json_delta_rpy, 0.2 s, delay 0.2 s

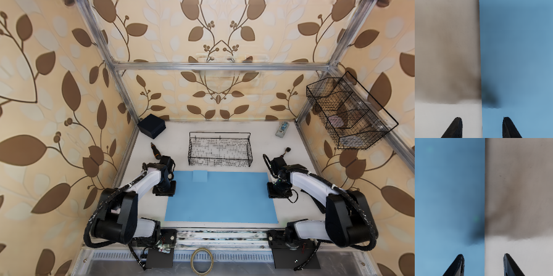R 186 -268 33, -1 -1 -100, -1 -100 1, 36. L 194 267 32, 0 1 -100, -2 -100 -1, 36. Camera -134 60 880, 63 1 -77, 1 -100 0

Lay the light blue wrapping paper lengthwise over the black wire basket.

{"right": {"position": {"x": -0.3, "y": -0.1, "z": -5.0}, "rotation": {"roll": 0.0, "pitch": 0.2, "yaw": 0.0}, "grip": 0.39}, "left": {"position": {"x": -0.3, "y": -0.3, "z": -5.3}}}
